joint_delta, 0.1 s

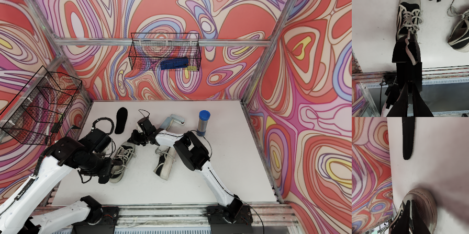R joints 45 143 106 -1 -30 61, 378 211 43, 10 84 -54, 6 -54 -84, 2. L joints -32 60 69 -92 -4 -28, 134 236 209, 13 -1 -99, -5 -100 0, 7. Camera -118 -57 873, 63 -1 -78, -1 -100 0

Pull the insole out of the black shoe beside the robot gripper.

R501509495455511500501 L504503501503497501493
